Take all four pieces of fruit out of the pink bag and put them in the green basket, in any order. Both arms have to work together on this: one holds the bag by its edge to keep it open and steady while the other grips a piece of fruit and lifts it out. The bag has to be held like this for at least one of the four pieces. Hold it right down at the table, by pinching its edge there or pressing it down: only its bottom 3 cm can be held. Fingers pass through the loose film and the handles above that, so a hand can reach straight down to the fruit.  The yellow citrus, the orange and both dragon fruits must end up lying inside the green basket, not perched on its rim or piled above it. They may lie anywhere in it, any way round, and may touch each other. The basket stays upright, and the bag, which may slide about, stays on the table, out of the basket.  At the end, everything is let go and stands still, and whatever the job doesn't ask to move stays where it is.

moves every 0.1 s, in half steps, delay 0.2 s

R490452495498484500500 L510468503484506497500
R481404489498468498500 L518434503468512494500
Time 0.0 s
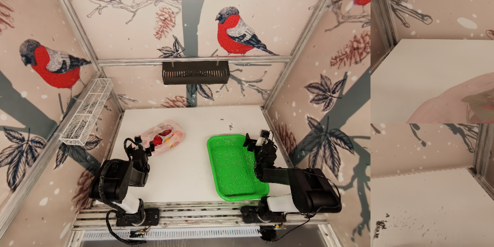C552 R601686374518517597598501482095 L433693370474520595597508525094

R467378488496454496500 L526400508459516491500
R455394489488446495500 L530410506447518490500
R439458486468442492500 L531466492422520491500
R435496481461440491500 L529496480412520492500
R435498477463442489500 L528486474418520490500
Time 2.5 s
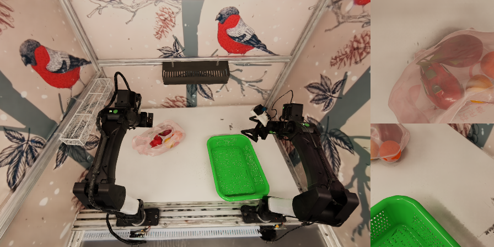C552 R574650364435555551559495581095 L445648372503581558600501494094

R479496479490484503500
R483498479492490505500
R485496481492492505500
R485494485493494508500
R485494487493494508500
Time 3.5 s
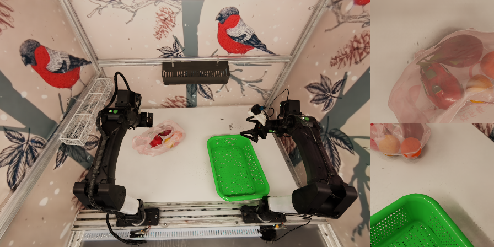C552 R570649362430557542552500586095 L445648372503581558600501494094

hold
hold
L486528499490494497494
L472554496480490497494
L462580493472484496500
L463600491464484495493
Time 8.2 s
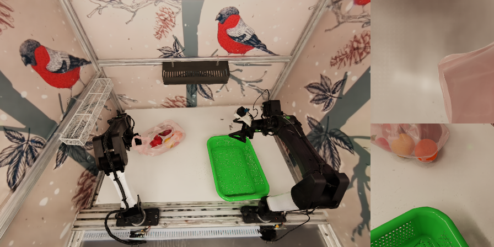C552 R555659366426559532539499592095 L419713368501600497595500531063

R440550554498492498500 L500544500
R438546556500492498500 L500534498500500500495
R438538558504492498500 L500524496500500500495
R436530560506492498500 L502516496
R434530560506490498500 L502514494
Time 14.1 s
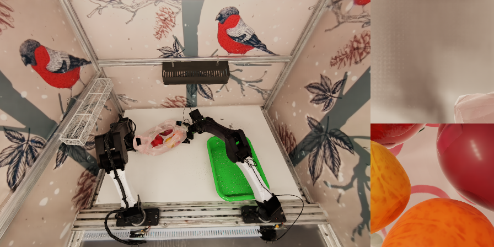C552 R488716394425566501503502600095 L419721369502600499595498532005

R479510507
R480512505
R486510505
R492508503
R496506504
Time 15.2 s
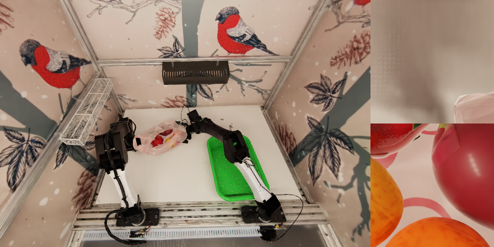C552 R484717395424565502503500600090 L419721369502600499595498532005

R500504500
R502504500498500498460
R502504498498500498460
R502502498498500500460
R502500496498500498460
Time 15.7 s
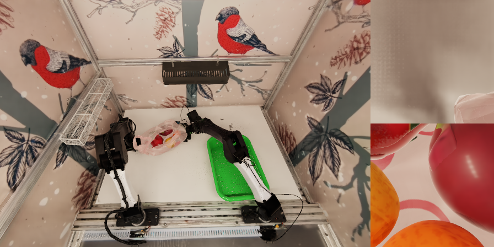C552 R484718395424565503504500600069 L419721369502600499595498532005

R504500496498500498460
R502500496498500500460
R502500496
R502500496
R502500496
R502500496
R502500496
R502500496
R502500496
R502500496
R502500496
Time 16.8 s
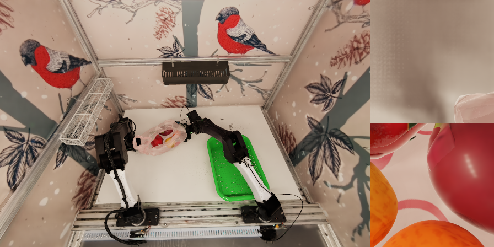C552 R484718395424565503504500600068 L419721369502600499595499532005

R502500496
R502500496
R502500496
hold
R506478496500500500490
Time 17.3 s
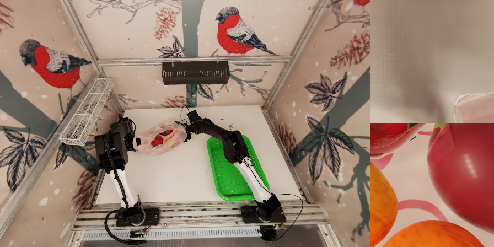C552 R484718395424565503504500600068 L419721369502600499595499532005

R510458497502500502490
R516410499508500505490
R516364505513498511490
R517322511523498516490
R509336521527498520490
R513328517529498520490
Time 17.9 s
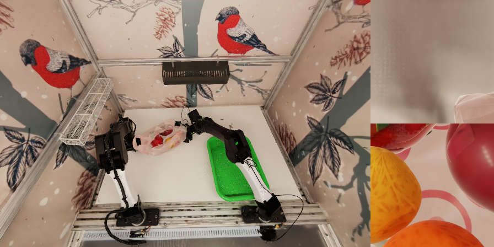C552 R487711391426567500504504600068 L419721369501600499595499532005

R530344496527496516490
R552348474525496512490
R563366462526496508490
R561382464528496508490
R557408466528494506490
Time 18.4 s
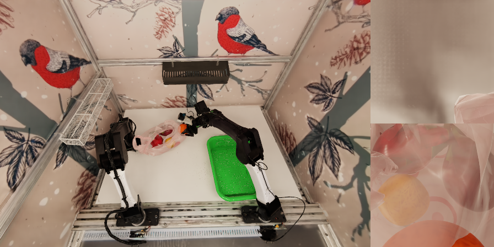C552 R497689387425566505506499600068 L419721369501600499595499532005

R555442464524496500490
R557456466522496498490
R559460466522498496490
R560458468524498496490
R560458468526498496490
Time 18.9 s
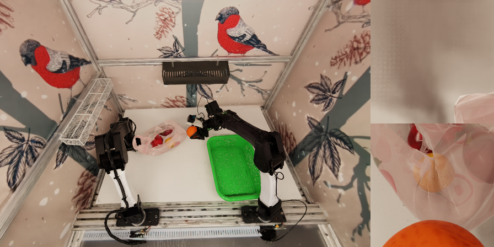C552 R510683374427569505506498600068 L419721369501600499595499532005

R560462470524498496490
R560464470525498494490
R562470470523498494490
R562472468523498492490
R563474466521496491490
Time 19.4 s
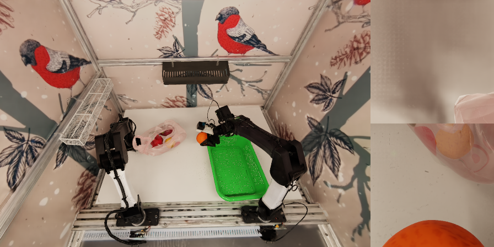C552 R524682362432573508506496600068 L419721369501600499595499532005

R563476466521496491490
R563478466519496491490
R563486464519496489490
R563492464519496489490
R561498464517496489490
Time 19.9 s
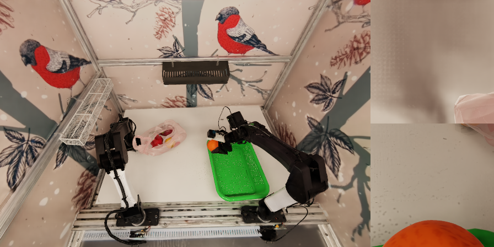C552 R538681351438578509507493600068 L419721369501600499595499532005

R554516472517496491490
R546534479517496491490
R539548487517496493490
R522556506520496495490
R508558527524494500490
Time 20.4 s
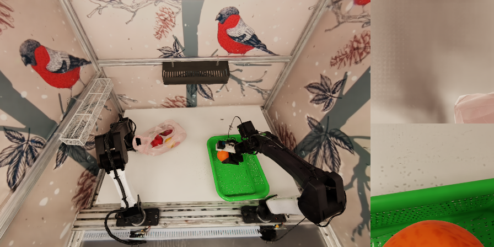C552 R550690338445583507507496600068 L419721369501600499595499532005

R497560538526494502490
R493558548526496504490
R491554549526496504490
R490542551526496504490
R490530553526496506490
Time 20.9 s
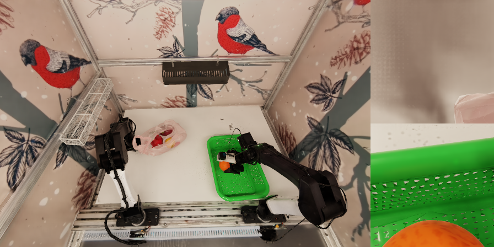C552 R552706335446584506506496600068 L419721369501600499595499532005

R490514553526496506490
R491510549524496504490
R489506543522496504490
R489506539520496503490
R491506537518496503490
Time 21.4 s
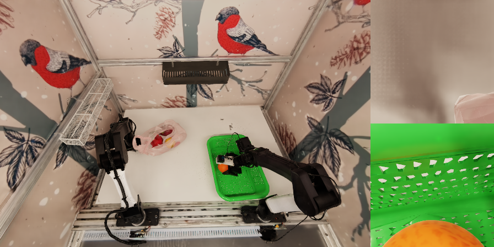C552 R552713337446584509506493600068 L419721369501600499595499532005

R491506537518496503490
R491506537518496503490
R491508535518496503490
R491506535518496503490
R491500535518496503490
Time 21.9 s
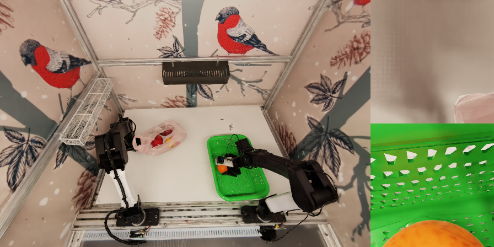C552 R552716337446583510506493600068 L419721369501600499595499532005

R491494537518496503490
R491490535518496503514
R492492533516496503514
R494492534516496503513
R494492532514496501500
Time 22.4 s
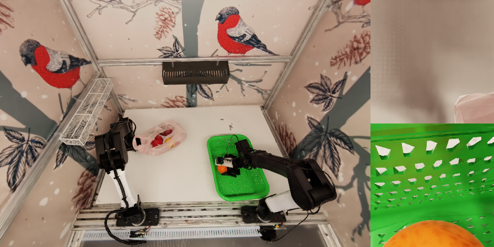C552 R552717337445583511506491599080 L419721369501600499595499532005

R494492528512496501500
R494490524510498501500
R494488522508500501500
R497490516506500500500
R499494508
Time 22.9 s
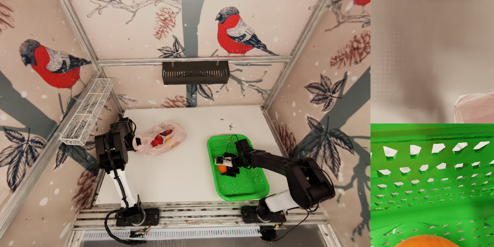C552 R551717340445582514504487599081 L419721369501600499595499532005

hold
hold
hold
R500476500
R500452500
R500406498
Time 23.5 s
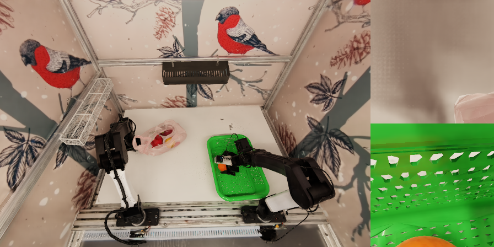C552 R551716341445582515504485599081 L419721369501600499595499532005

R501372492
R480366493492506499500
R461378491486512497500
R442434492476520496500
R434474499474526496500
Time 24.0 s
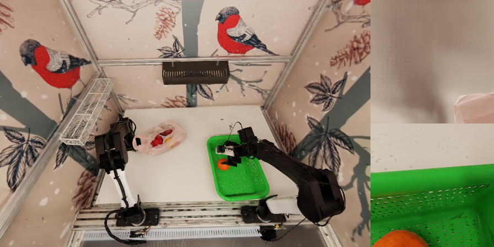C552 R547691348443579522505477597081 L419721369501600499595499532005

R437506512474532494500
R434518523478536494505
R429510535484536497505
R425502543490536499500
R420500549494536502500
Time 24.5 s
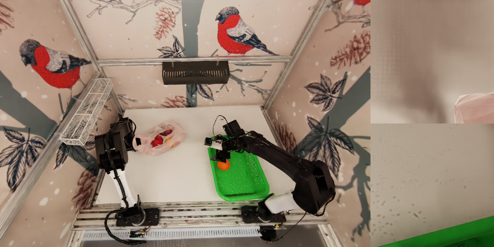C552 R532689349449584518516489598085 L419721369501600499595499532005

R418500548496536502500
R418500548496536504500
R418500548496536504500
R418498548496536504500
R419498546496534504500
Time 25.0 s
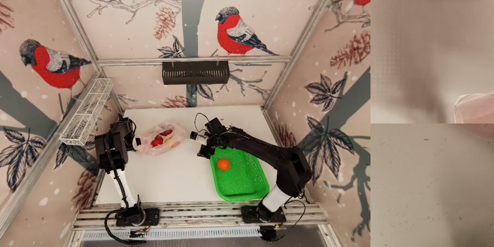C552 R516691357453586522533493594085 L419721369501600499595499532005

R417500544496534502506
R421504541494534502506
R423508537492532499500
R434510531490532497500
R444508524492528497500
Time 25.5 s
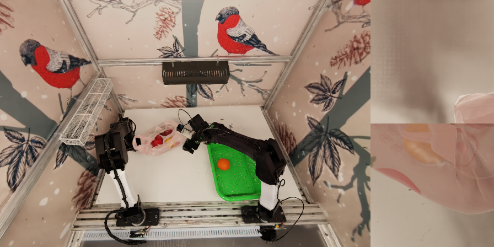C552 R499691367456585528548495588091 L419721369501600499595499532005

R455508517492524497500
R467508512492520497500
R471508510494518498500
R477508506494516498500
R486508499496512498500
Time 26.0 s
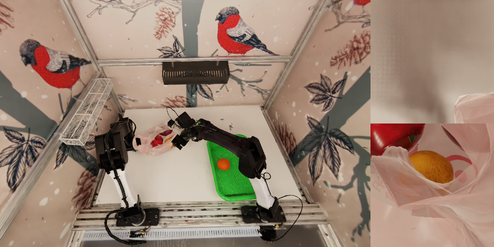C552 R488692372460586531558498581091 L419721369501600499595499532005

R486508497496510498500
R486506499496508498500
R482504503498508498500
R482506503498508498500
R484508499496508498500
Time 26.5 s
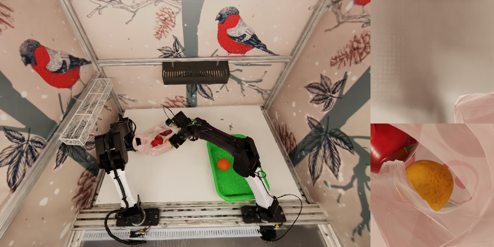C552 R485692374462587531562499579091 L419721369501600499595499532005

R486506497498506498500
R492506495498506498500
R496506494
R496504496
R494502496
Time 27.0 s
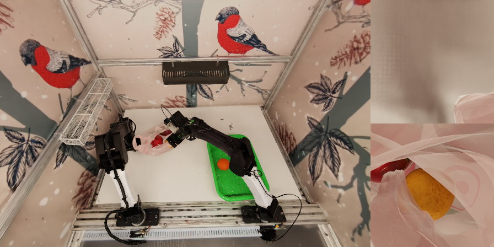C552 R484693374463588531564499577091 L419721369501600499595499532005

R494502496
R494502496
R496502498
hold
hold
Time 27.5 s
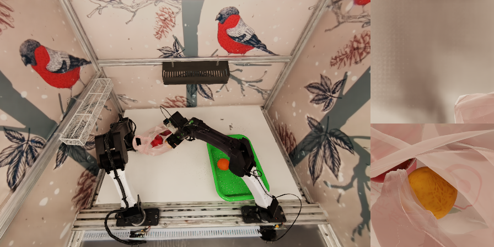C552 R483693373464588531565499576091 L419721369501600499595499532005

hold
hold
R489526507
R481554513
R471578518500498500500
R464584522
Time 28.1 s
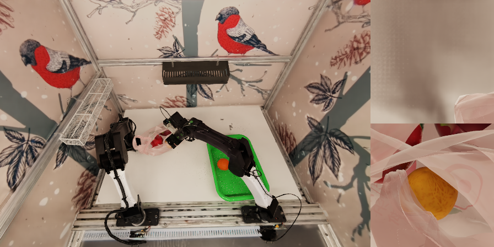C552 R482696374465588531565499576091 L419721369501600499595499532005

R462572523504498504500
R460550525505498508500
R462528525507498511500
R469510520507498511500
R473508516505498508500
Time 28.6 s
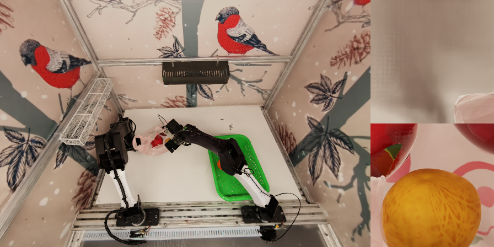C552 R478713377467590529565499576091 L419721369501600499595499532005

R475508514504498506500
R477512512504498506500
R481514509
R486516505
R483514509
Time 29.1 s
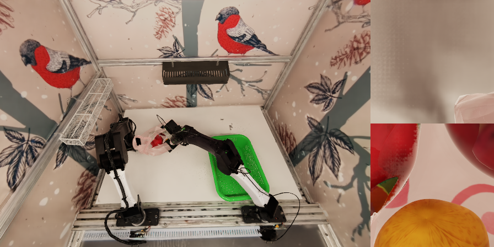C552 R475716379465589530565499576091 L419721369501600499595499532005

R483512509
R483508509504498504500
R485502507
R488498505504498504500
R488496503
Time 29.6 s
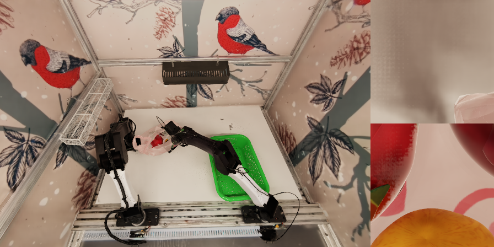C552 R474719380466589530565499576091 L419721369501600499595499532005

R490496503
R490496503
R490496503
R492496503
R494498502
hold
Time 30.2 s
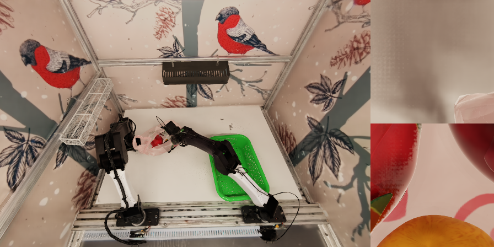C552 R473719381464588531565499576091 L419721369501600499595499532005

R498502500500498500460
R500502500498498500460
R500502500498498500460
R500500498498498500460
R504502498498498500460
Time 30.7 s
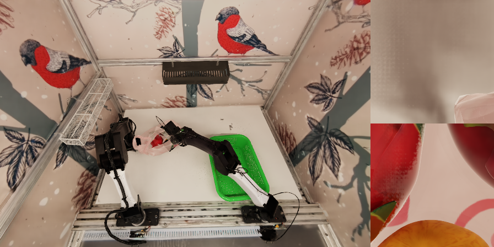C552 R472719381464587532565499576068 L419721369501600499595499532005

R504502498498500498460
R504502498
R504500498
R504502498
R504502498
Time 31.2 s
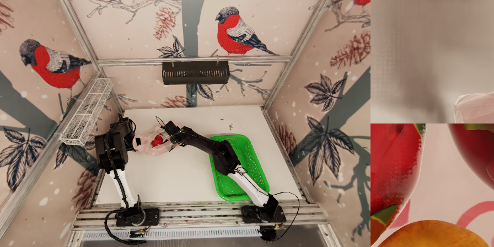C552 R472719381464588532564499577068 L419721369501600499595499532005

hold
R504480498502500502490
R504456498504500504490
R506428496507500509490
R508396495509500513490
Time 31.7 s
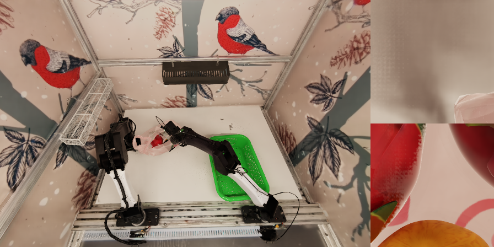C552 R473719381464588531564499577068 L419721369501600499595499532005

R506368496513500517490
R498372504515500517490
R502370502515500517490
R508378497513500515490
R515376491513498515490
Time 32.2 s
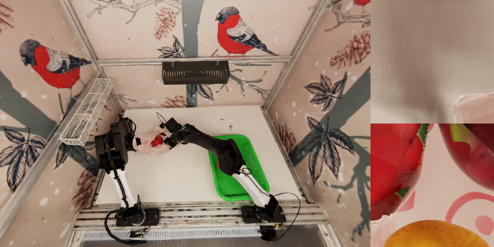C552 R474706380460585534564499577068 L419721369501600499595499532005

R515390491511498513490
R527390486509496511490
R541396481508494507490
R556398472506492502490
R548410479508494505490
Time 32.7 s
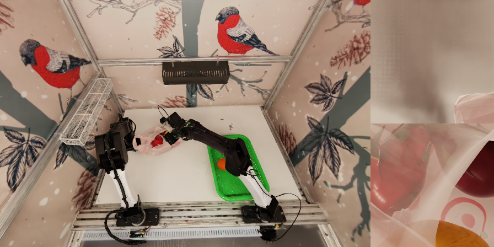C552 R477692377456582536563499578068 L419721369501600499595499532005

R558422478506492502490
R570440473502490498490
R583450466500486494490
R589456462501486492490 L500500500500500500528
R589460458501484490490 L502500500500500500528
